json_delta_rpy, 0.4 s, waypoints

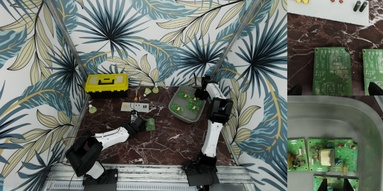R 498 -468 74, 24 -13 -96, -62 -78 -5, 23. L 294 76 73, 61 -11 -78, -1 -99 13, 90. Camera -93 67 887, 63 -6 -78, -9 -100 1

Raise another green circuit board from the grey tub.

{"right": {"position": {"x": -11.7, "y": 0.1, "z": -10.1}, "rotation": {"roll": 0.2, "pitch": 2.8, "yaw": -1.1}}, "left": {"position": {"x": -2.0, "y": 8.8, "z": 14.7}, "rotation": {"roll": 1.6, "pitch": -0.2, "yaw": 1.4}, "grip": 1.00}}
